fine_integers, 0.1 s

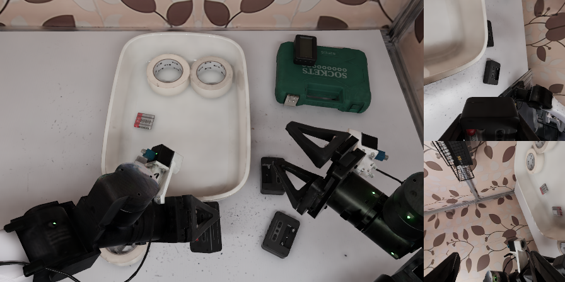R 220 -134 283, 74 66 -12, -24 9 -97, 77. L 160 -3 158, 23 -76 -62, -19 -65 73, 55. Camera 0 2 729, 47 -5 -88, -4 -100 4
22020,-13433,28320,-14719,8774,-4542,7728,15970,-335,15811,22563,-963,3608,5464

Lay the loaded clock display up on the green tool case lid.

20776,-7354,26746,-14758,6838,-3232,7726,18132,1751,22702,18488,3882,2318,2972
